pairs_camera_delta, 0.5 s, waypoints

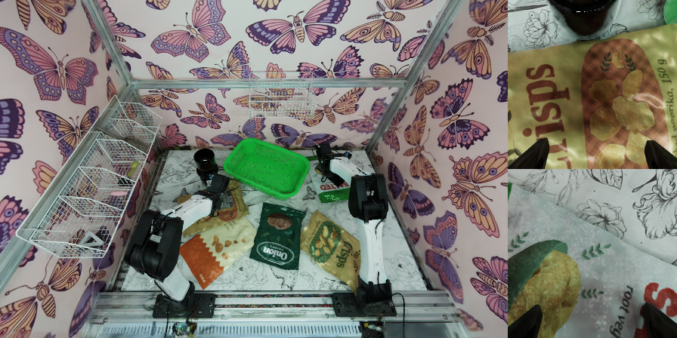R 400 32 1077, 52 23 82, 57 63 -54, 89. L -162 142 944, -13 13 98, 97 -19 15, 79. Camera 883, 0 -64 -77

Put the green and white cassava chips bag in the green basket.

R: position x=-1 y=+10 z=+11 rotation rx=+0.1 ry=-0.3 rz=-0.4 grip=-1 | L: position x=+0 y=+0 z=+0 rotation rx=+0.1 ry=-0.1 rz=+0.1 grip=-1
